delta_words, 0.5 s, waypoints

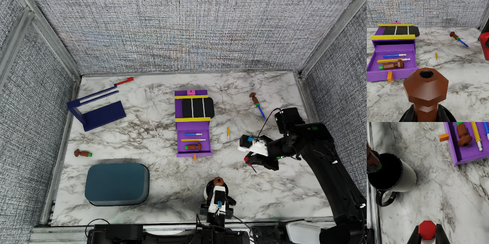R 225 735 214, -56 83 -5, 15 16 98, 15. L 114 774 125, 15 26 95, 99 -5 -15, 21. Camera 914, 0 90 44, 100 0 0

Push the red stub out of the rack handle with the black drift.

R right 69 down 90 ccw 1 tipright 37 close 15 L right 1 down 3 near 1 tipaway 0 close 21
